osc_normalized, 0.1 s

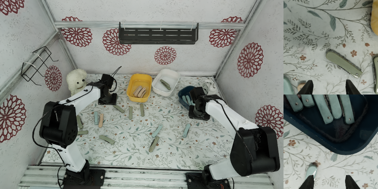R 312 -300 97, 27 -25 -93, -27 -95 18, 46. L 406 224 91, 37 -1 -93, -4 -100 0, 46. Camera -102 6 792, 63 3 -77, 3 -100 -1

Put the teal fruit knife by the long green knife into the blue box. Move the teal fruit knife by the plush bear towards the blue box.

[-0.047, 0.035, -0.037, 0.025, 0.001, -0.038, 0.04, -0.050, 0.068, -0.027, -0.002, 0.006, 0.053, 0.04]
